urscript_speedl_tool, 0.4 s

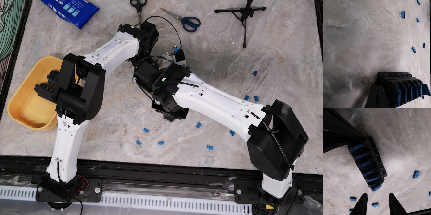R 13 768 243, 5 99 10, 94 -1 -35, 30. L 2 826 335, 60 69 -41, 13 -58 -80, 0. Camera 845, -3 95 31, 100 3 0

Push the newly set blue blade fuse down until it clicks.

speedl(in_tool([0.000, -0.013, 0.020, -0.02, -0.08, 0.03]), a=5) # right
rq_move(173) # right
speedl(in_tool([0.000, 0.000, 0.000, 0.00, 0.00, 0.00]), a=5) # left
rq_move(255) # left
